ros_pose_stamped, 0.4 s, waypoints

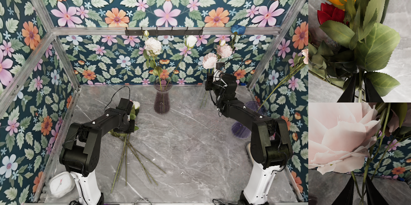R 590 -227 251, 99 13 -11, 13 -99 1, 24. L 388 212 36, 30 -2 -95, -5 -100 1, 19. Camera -119 61 886, 63 0 -77, 0 -100 0
right_pose: {position: {x: 0.5899, y: -0.2271, z: 0.2509}, orientation: {x: -0.742, y: -0.053, z: -0.667, w: 0.039}}
right_gripper: {position: 0.0236}
left_pose: {position: {x: 0.3880, y: 0.2119, z: 0.0357}, orientation: {x: 0.988, y: -0.023, z: 0.152, w: 0.007}}
left_gripper: {position: 0.0188}

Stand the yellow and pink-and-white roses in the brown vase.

right_pose: {position: {x: 0.5898, y: -0.2270, z: 0.2507}, orientation: {x: -0.742, y: -0.053, z: -0.667, w: 0.039}}
right_gripper: {position: 0.0497}
left_gripper: {position: 0.0027}
